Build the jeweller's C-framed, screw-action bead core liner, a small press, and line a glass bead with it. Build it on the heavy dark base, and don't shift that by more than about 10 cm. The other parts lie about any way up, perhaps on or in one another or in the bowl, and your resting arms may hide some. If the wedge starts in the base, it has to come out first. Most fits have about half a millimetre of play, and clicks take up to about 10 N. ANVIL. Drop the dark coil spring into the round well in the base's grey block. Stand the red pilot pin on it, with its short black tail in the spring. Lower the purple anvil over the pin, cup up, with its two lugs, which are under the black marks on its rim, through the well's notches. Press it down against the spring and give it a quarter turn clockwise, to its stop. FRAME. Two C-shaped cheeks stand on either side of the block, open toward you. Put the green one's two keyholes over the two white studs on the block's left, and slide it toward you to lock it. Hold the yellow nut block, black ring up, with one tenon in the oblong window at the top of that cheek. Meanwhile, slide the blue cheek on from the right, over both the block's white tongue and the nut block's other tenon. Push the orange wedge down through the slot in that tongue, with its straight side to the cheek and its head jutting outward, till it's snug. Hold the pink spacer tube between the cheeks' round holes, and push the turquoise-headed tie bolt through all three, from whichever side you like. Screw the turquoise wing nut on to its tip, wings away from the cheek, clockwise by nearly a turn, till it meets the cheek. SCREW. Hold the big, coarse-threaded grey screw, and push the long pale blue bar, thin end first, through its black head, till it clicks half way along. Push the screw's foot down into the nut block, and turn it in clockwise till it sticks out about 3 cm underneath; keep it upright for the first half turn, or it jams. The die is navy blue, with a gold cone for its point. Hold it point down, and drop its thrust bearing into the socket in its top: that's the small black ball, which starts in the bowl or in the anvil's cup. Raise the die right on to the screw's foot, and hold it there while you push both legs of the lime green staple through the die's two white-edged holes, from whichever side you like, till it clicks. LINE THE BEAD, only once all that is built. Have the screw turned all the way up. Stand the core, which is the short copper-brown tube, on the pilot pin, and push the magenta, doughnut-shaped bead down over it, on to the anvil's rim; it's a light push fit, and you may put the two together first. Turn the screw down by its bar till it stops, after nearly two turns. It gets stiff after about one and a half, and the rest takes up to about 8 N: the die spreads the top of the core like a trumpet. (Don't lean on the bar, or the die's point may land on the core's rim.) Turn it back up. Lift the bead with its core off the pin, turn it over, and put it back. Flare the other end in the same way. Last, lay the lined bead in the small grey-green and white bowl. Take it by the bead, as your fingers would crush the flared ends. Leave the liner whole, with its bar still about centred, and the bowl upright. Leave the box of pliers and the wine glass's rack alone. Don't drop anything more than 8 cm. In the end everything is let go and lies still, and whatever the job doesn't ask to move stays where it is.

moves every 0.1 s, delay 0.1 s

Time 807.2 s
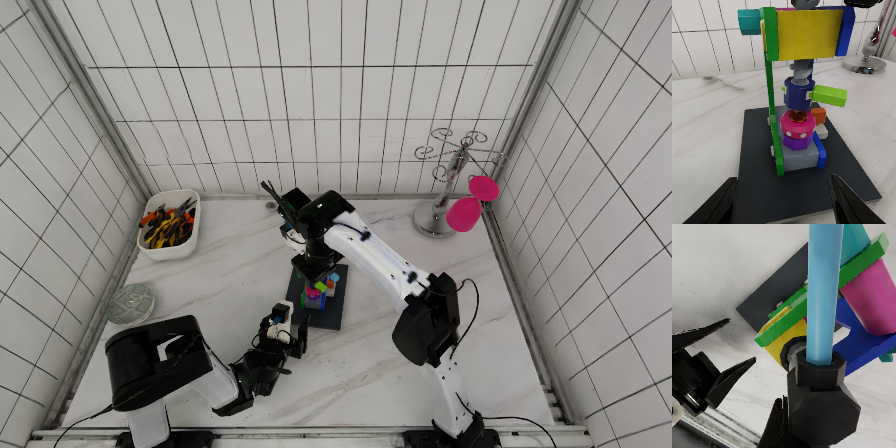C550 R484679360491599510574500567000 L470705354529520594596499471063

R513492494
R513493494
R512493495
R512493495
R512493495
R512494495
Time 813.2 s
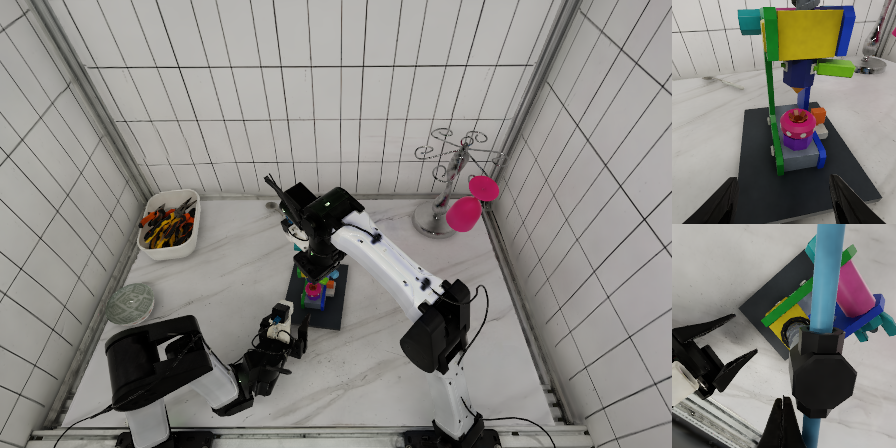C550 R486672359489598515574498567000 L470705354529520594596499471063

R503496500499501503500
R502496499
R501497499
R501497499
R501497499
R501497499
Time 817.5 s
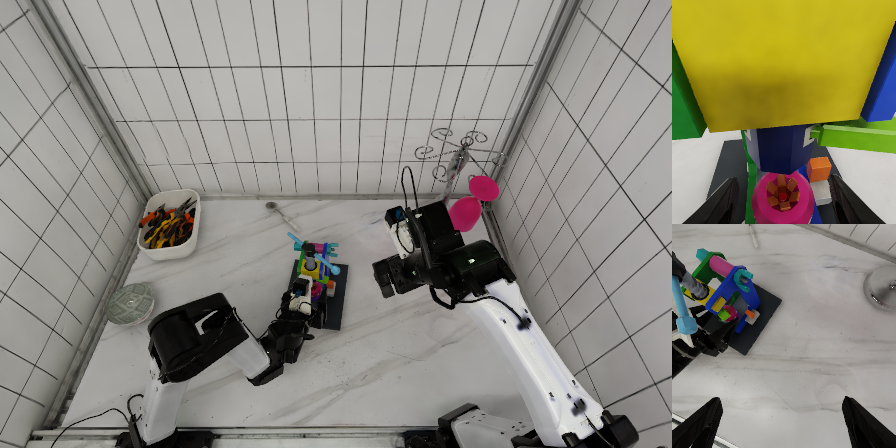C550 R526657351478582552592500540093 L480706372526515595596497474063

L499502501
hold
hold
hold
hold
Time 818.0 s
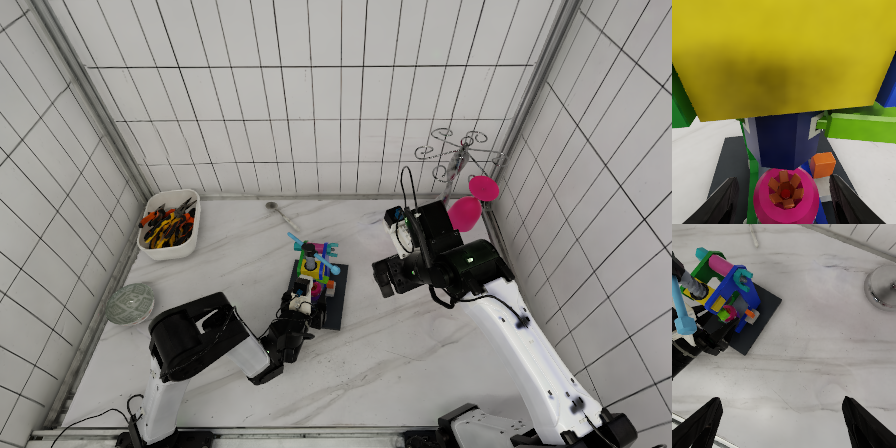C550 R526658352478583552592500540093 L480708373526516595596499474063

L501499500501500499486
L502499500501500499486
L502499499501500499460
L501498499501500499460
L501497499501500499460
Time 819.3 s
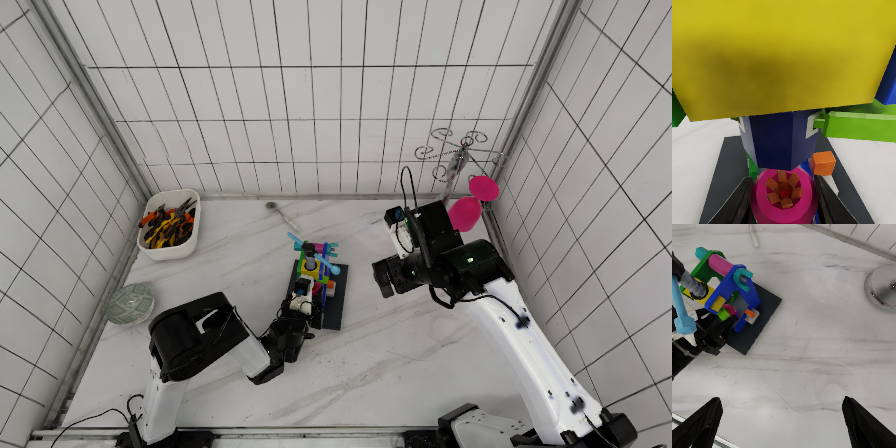C550 R526658352478583551592500540093 L480707373526517595596499474041

L500482500
L500487500
L500491500
L500491500
L500490500
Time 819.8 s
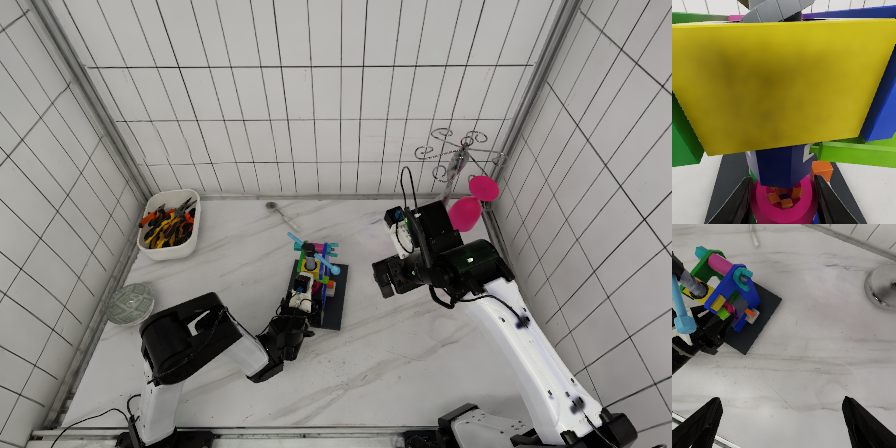C550 R526658351478583551592500540093 L480705373526517595596499474041

L500490500
L500490500
L500493500
L499497500
hold
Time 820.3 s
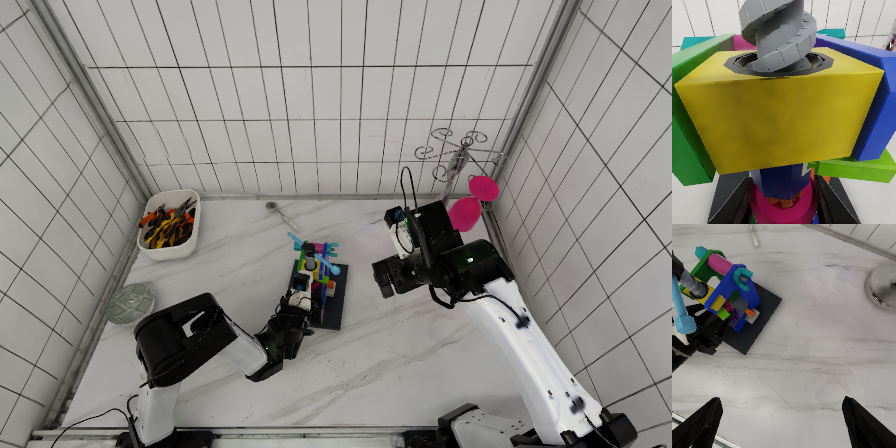C550 R526658351478583551592500540093 L480702373526515595596498474041

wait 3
L499501495
L499501489
L494502477
L491502467
L479500466497499500490
L469497470494498499490
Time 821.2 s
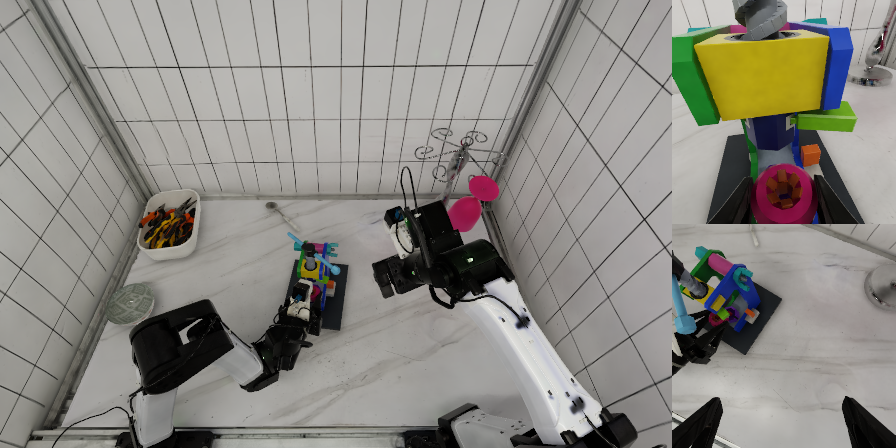C550 R526658351478583551592500540093 L479704365528517594596501471041

L468497479493497499490
L463502490489497502490
L459512497484498505490
L456517500482498507490
L456520499479500508490
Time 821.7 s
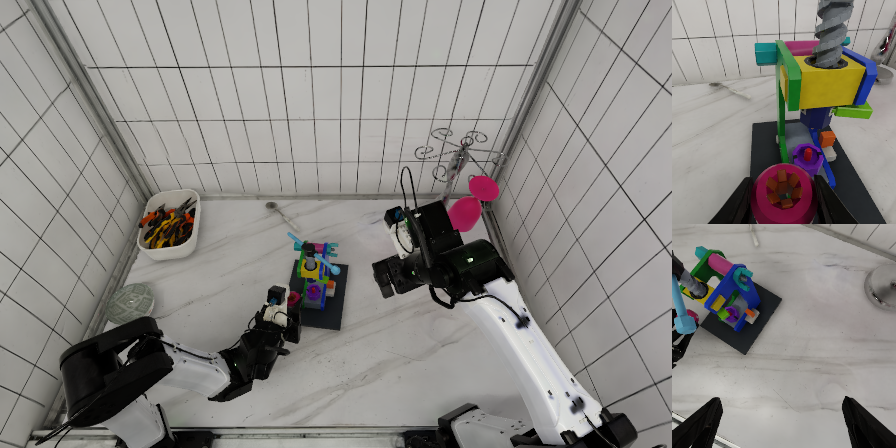C550 R526658351478583551592500540093 L466697360526523594597496474041

L458526496476503510490
L459529494476504510490
L459530492475504510490
L460531490473505510490
L463528491474505510490
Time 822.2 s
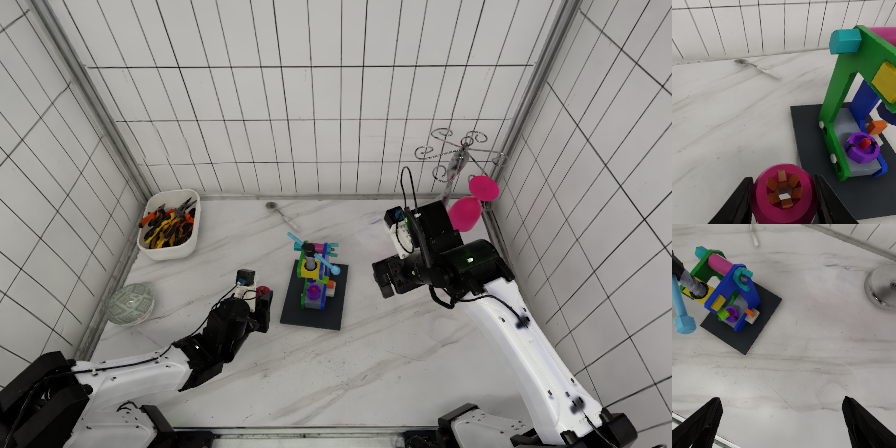C550 R526658351478583551592500540093 L448697362521543588598497478041

L465520493475506508490
L466515494476506507490
L467514493477506506490
L467513492477507506490
L466512491477507506490
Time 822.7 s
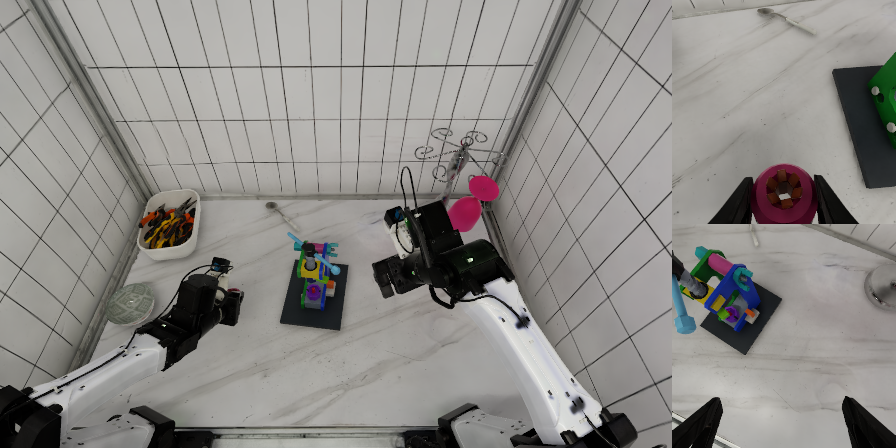C550 R526658351478583551592500540093 L430700363515565574598499481041

L468511492478507505490
L468512492477507505490
L467514491476507504490
L467513491477506504490
L466511491477506503490
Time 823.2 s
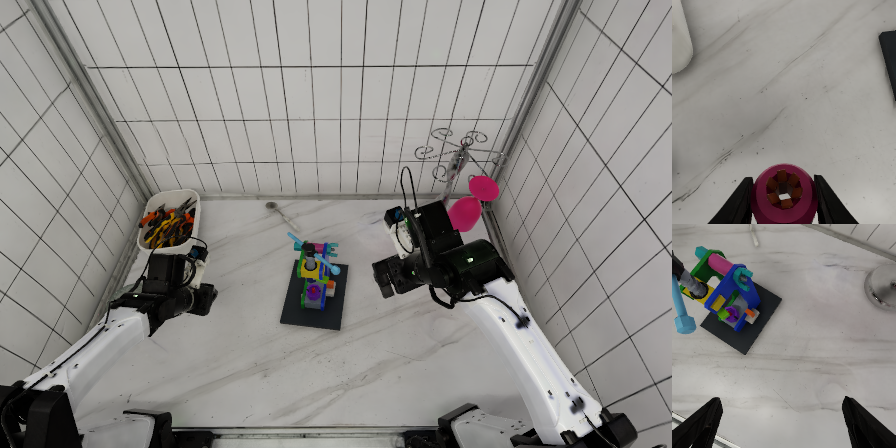C550 R526658351478583551592500540093 L413701364510581558598501481041

L466510491477506503490
L468510491478505502490
L467510490477505502490
L466510489476505502490
L467509490477504502490
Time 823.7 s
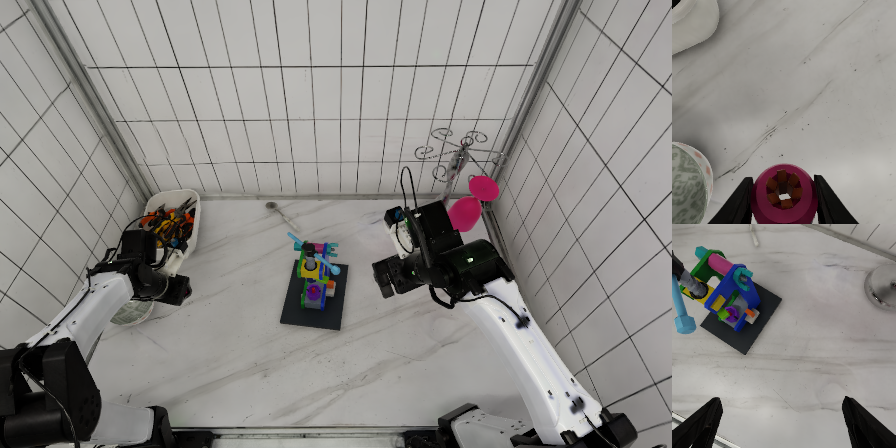C550 R526658351478583551592500540093 L396701364505592538598503480041

L465509488477504502490
L463509487476503502490
L463509487476502502490
L462509486475502503490
L462508484474502503490
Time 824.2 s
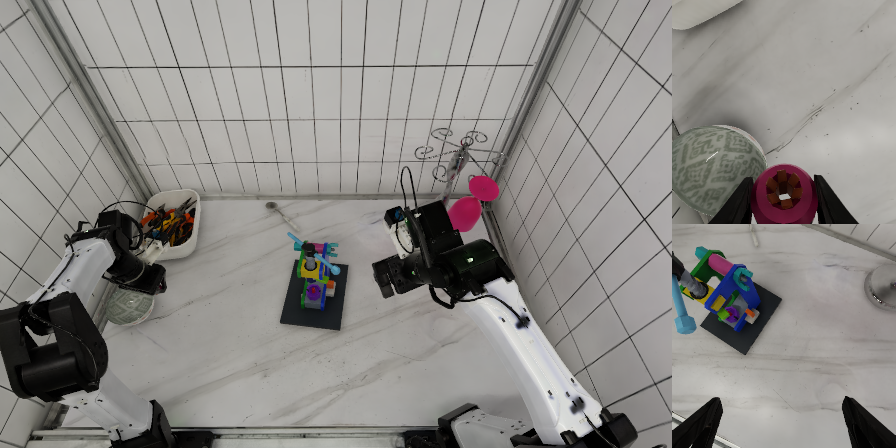C550 R526658351478583551592500540093 L380701366501598518598503478041

L464508484475502502490
L467511483476502502490
L473514481477501501490
L478514482479501500490
L482514483481501499490
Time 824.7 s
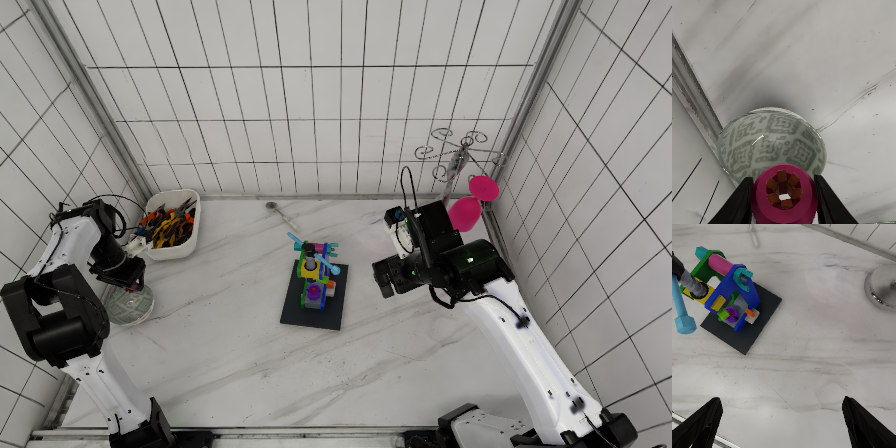C550 R526658351478583551592500540093 L365701367495600499597505477041

L489511484485501499490
L495514484488501498490
L500516485490500497490
L501519487491500497490
L501522487491499497490
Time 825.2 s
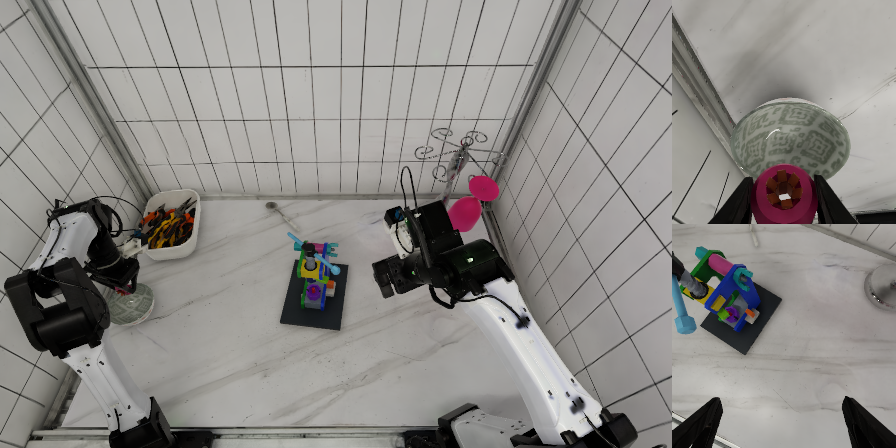C550 R526658351478583551592500540093 L361702366493599492597505476041

L502524487491499497490
L501525488491499497490
L501524489492499497490
L501521489492499497490
L502518488492499497490
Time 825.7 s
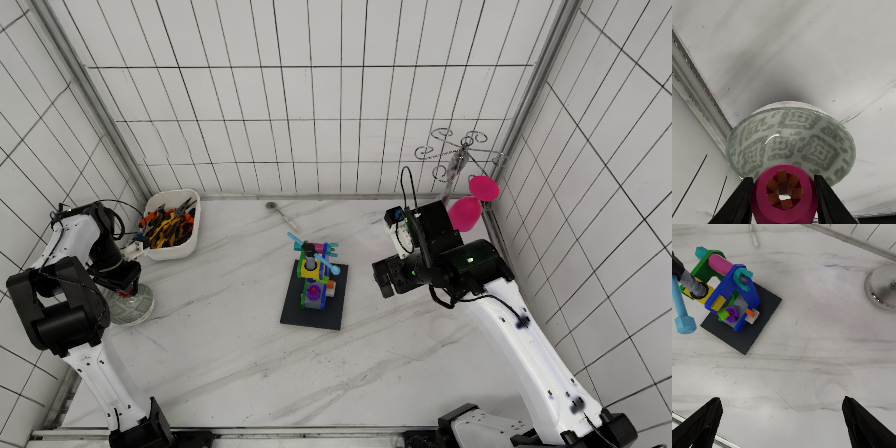C550 R526658351478583551592500540093 L361705366493599491597504476041

L502516488492499497490
L502516488492499497490
L502516488492499497490
L502516488492499497490
L502514488493499497490
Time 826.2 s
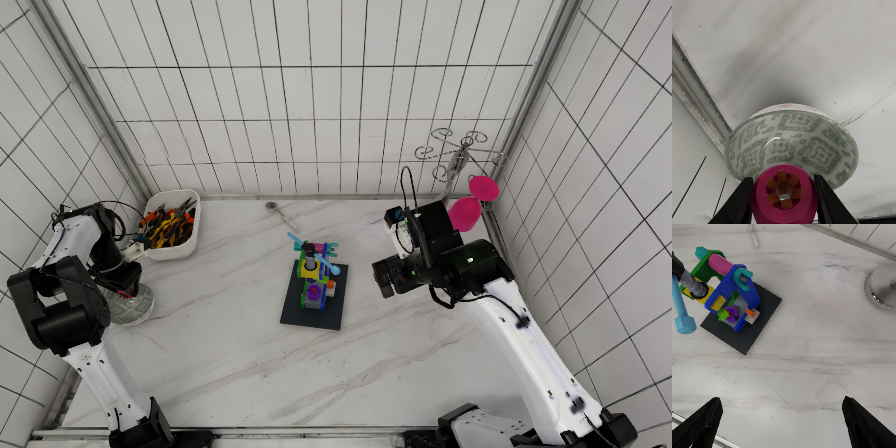C550 R526658351478583551592500540093 L361707365493599489597504476041

L502507491495500498490
L502501494497500499490
L501499497
L501499498
hold
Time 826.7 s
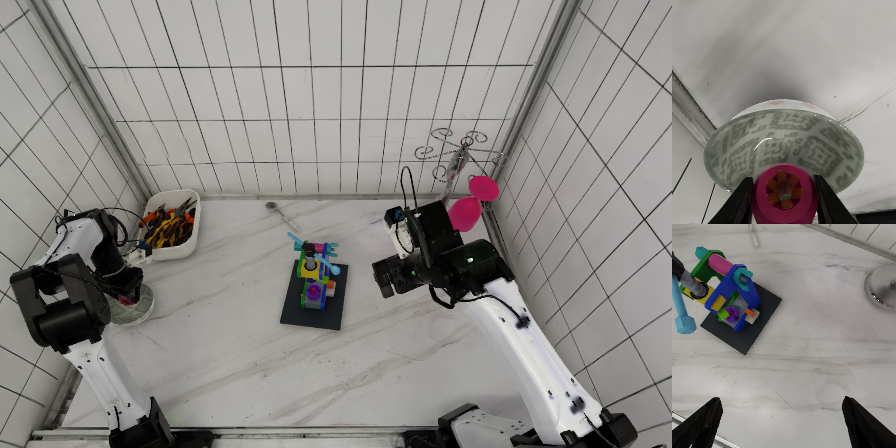C550 R526658351478583551592500540093 L361710363495599484597501476041

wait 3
L500508501
L500515501
L500519501
L499519503
L498517505
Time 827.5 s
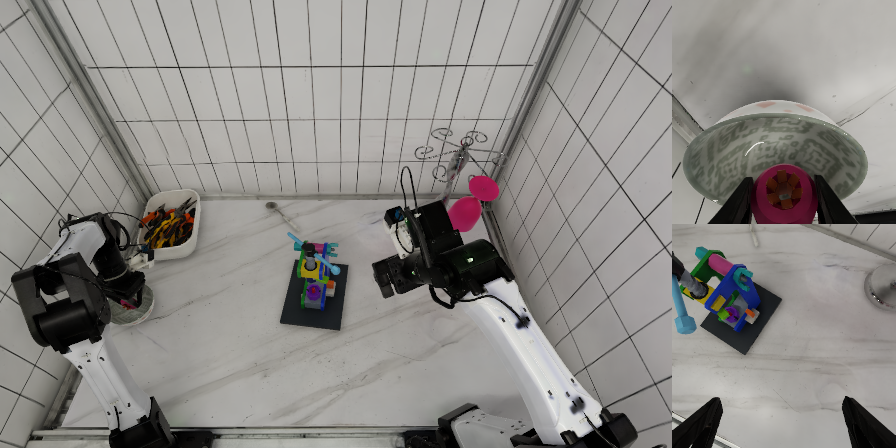C550 R526658351478583551592500540093 L362713361496598482597499476041

L497515506
L497513506
L497512506
L498512505
L498513504
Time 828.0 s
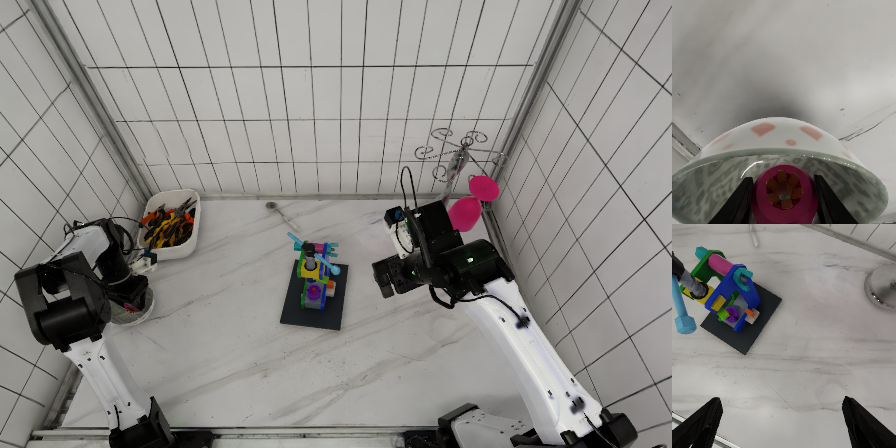C550 R526658351478583551592500540093 L362718361496598482597500476041

L498511504
L498508504
L498505504
L498504503
L499503503
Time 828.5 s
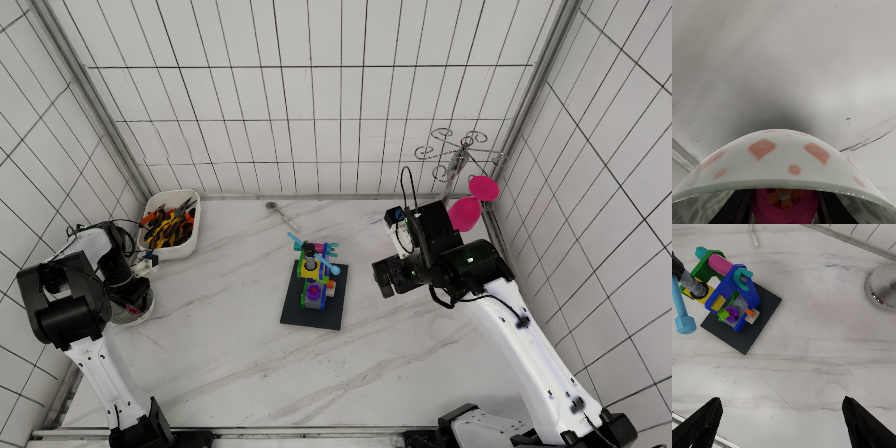C550 R526658351478583551592500540093 L361720362496598483597500476041

L499503503
L499503502
L499502501
hold
hold
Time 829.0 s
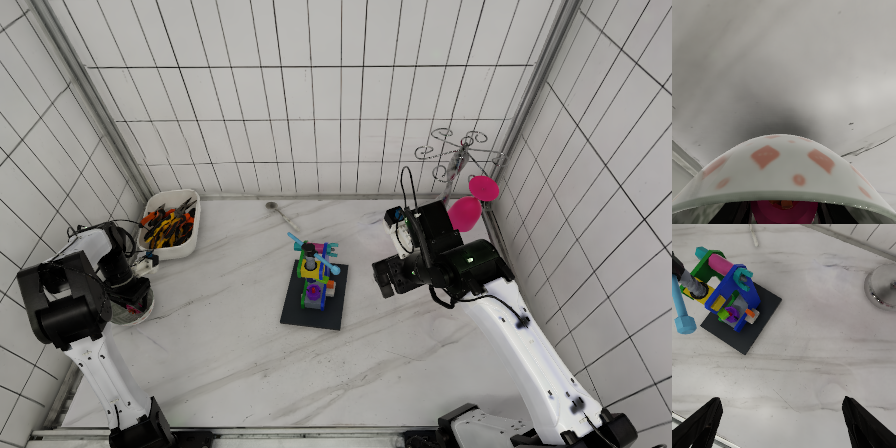C550 R526658351478583551592500540093 L361721362495599484597501476041

hold
hold
L500500500500500500514
L500500500500500500513
L500500500500500500512
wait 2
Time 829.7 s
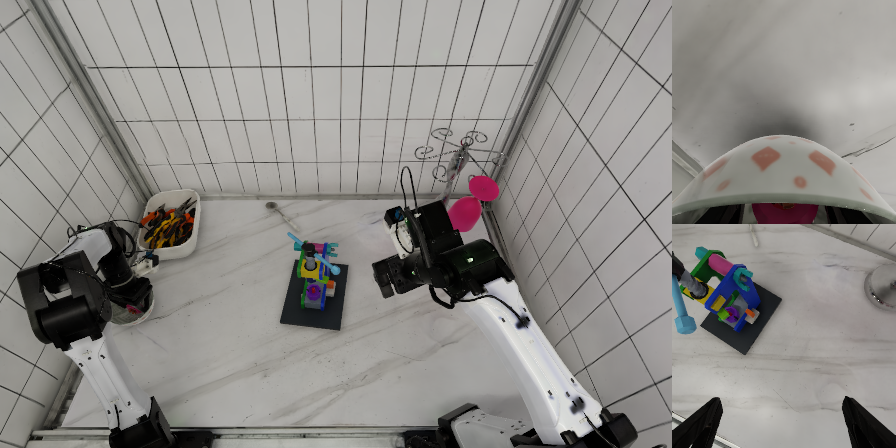C550 R526658351478583551592500540093 L361721362495599484597501476053

hold
L500487500
L500474500
L500461500
L500452500
L504449490506497499500
L509448479510495498500
L513448470516492497540
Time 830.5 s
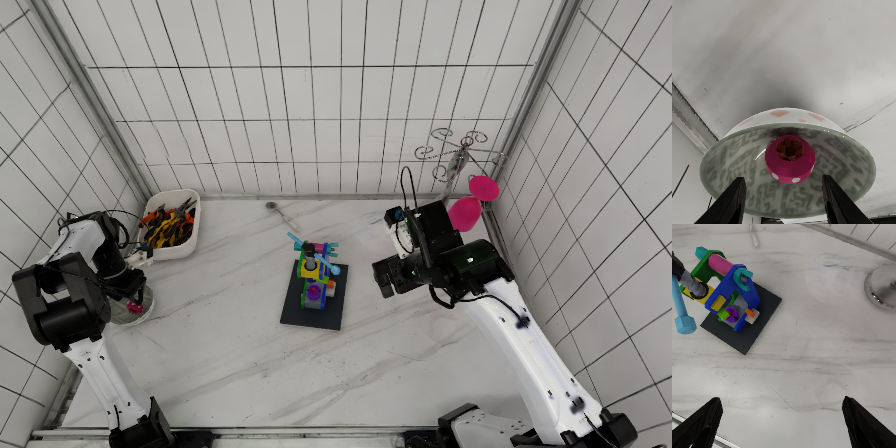C550 R526658351478583551592500540093 L360711362495599485597501477053

L516453468520490495540
L518460470522489494521
L517464476524489494500
L513475490519492496500
L510484501514496497500
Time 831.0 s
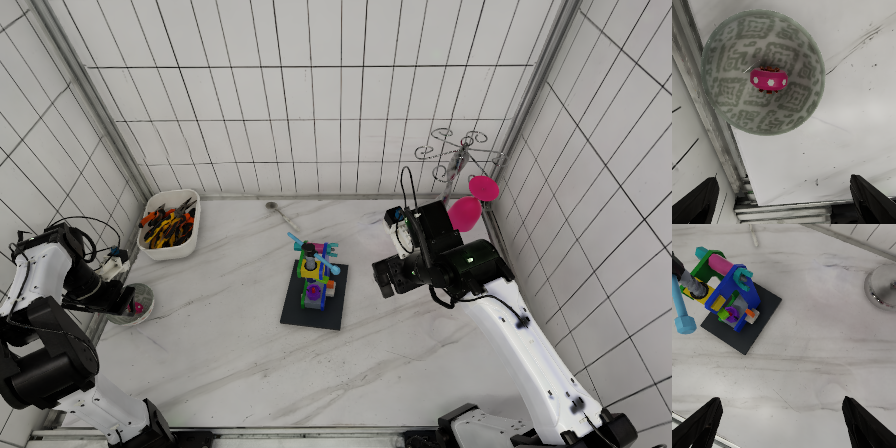C550 R526658351478583551592500540093 L364695347499600505600501490092

L507492509508499497500
L506496508506499497500
L505495507505499498500
L504496506505499499500
L503496504504499499500
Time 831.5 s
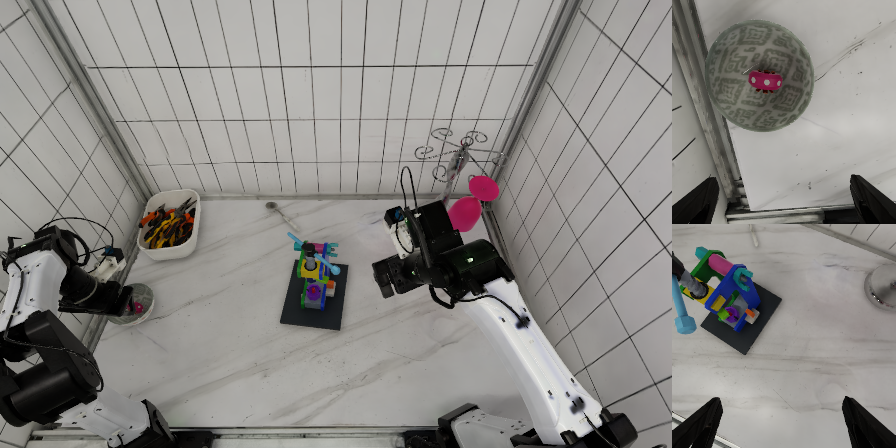C550 R526658351478583551592500540093 L366693347501599511600500492092

L503496503
L502495502
L501496501
L500497500
hold
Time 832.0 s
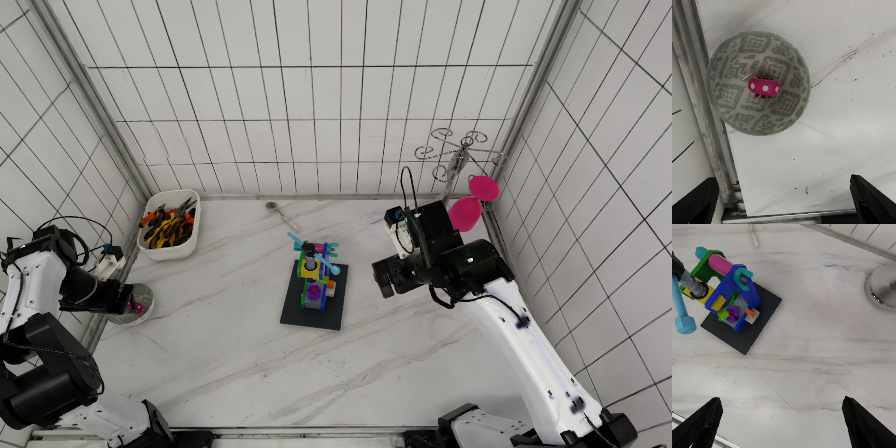C550 R526658351478583551592500540093 L366693348502599514600499493092

hold
hold
hold
hold
hold
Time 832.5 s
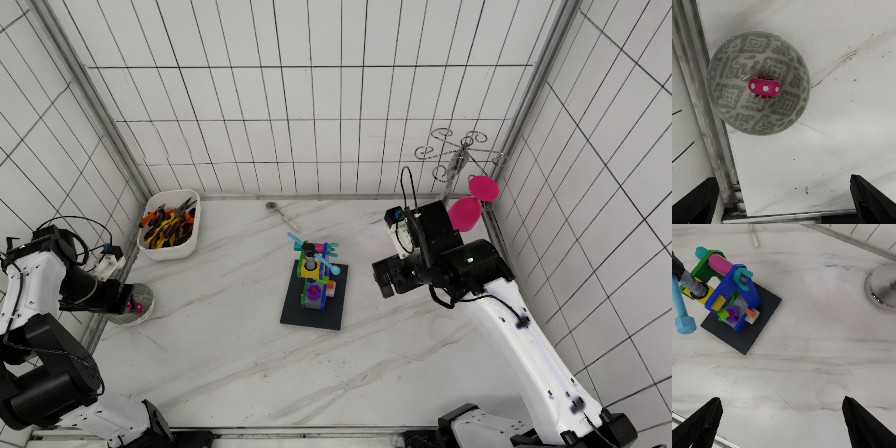C550 R526658351478583551592500540093 L366692348502599514600499493092

hold
hold
hold
hold
hold
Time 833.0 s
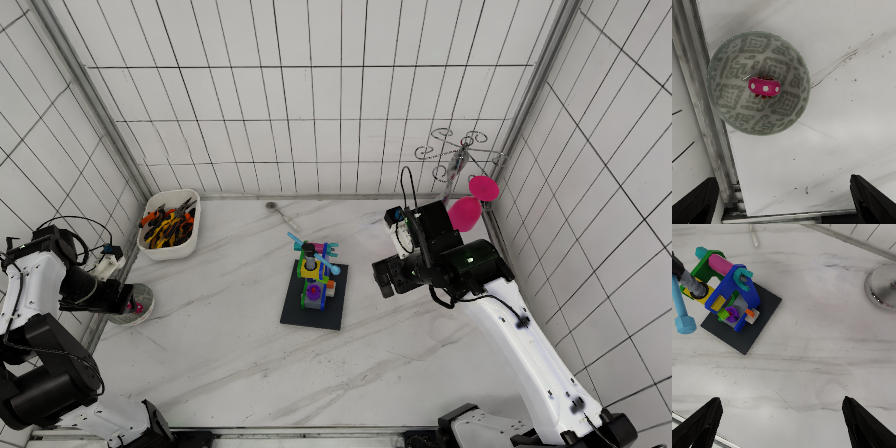C550 R526658351478583551592500540093 L366692348502599514600499493092

hold
hold
hold
hold
hold
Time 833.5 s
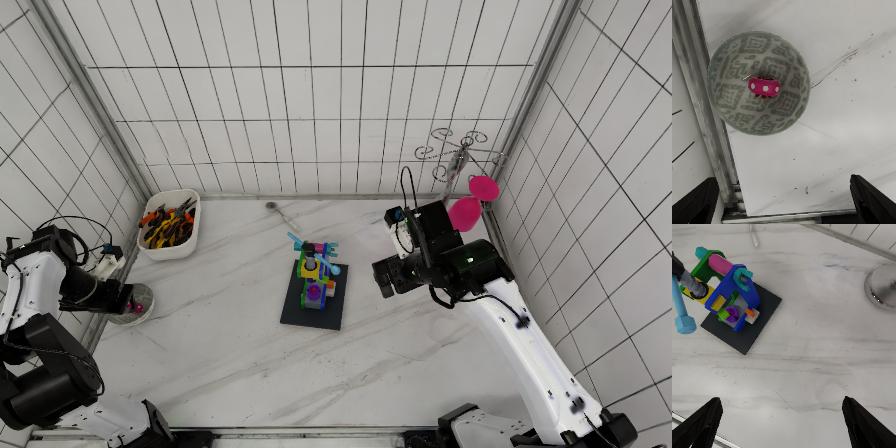C550 R526658351478583551592500540093 L366692348502599514600499493092

done
